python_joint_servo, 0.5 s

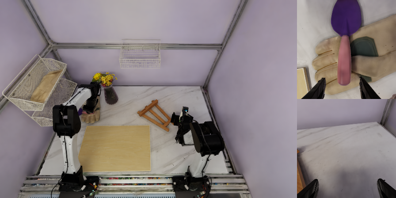R joints 3 103 24 58 11 6, 412 -303 66, 93 -12 -36, -14 -99 -3, 93. L joints -4 128 108 -67 -23 -84, 450 344 76, 7 39 -92, 99 -16 1, 48. Camera -120 -61 902, 63 -1 -78, -1 -100 1
right.servo_j([0.059, 1.803, 0.424, 1.013, 0.186, 0.109])
right.gripper.move(0.093)
left.servo_j([-0.062, 2.239, 1.890, -1.171, -0.407, -1.460])
left.gripper.move(0.048)

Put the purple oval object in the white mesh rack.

left.servo_j([-0.034, 2.280, 1.837, -1.064, -0.415, -1.395])
left.gripper.move(0.047)
